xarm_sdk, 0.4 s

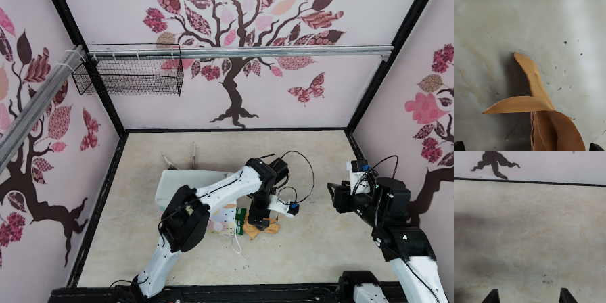R 256 -277 256, 86 18 -48, 17 -98 -7, 46. L 241 -70 95, -11 -18 -98, -94 33 5, 90. Camera -129 63 884, 64 -1 -76, -2 -100 0
right.set_servo_cartesian([256.2, -276.5, 255.9, -171.3, -61.1, 2.0])
right.set_gripper_position(413)
left.set_servo_cartesian([241.3, -70.4, 95.2, 177.0, -11.8, -108.5])
left.set_gripper_position(817)

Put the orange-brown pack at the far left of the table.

right.set_servo_cartesian([256.2, -276.5, 255.9, -171.3, -61.1, 2.1])
right.set_gripper_position(411)
left.set_servo_cartesian([243.0, -65.3, 103.1, 179.5, -11.1, -109.1])
left.set_gripper_position(824)
